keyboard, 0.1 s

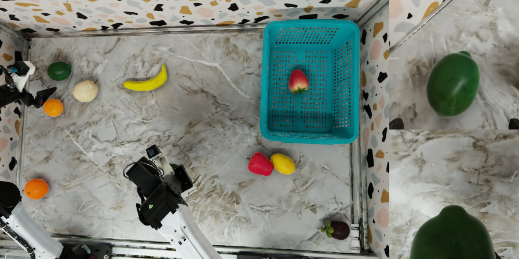R -149 767 -85, -7 99 12, 88 1 48, 52. L -602 781 231, 45 69 56, 69 13 -71, 94. Camera 854, -12 99 7, 99 12 0

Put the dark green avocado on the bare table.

R> f9 s1 x11 L> d4 f5 w4 j2 x5
